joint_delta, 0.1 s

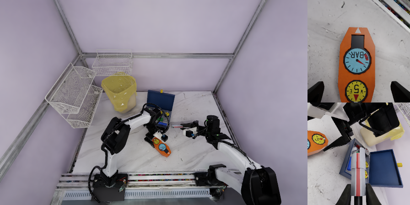R joints 5 61 29 -3 -51 -80, 268 -142 174, 44 83 -36, 68 -4 73, 20. L joints -39 114 83 -64 31 97, 217 14 72, -39 -36 -85, -70 71 1, 93. Camera -128 64 901, 64 -2 -77, -2 -100 2

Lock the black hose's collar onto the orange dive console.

R500500500500500500480 L499501504491493501501
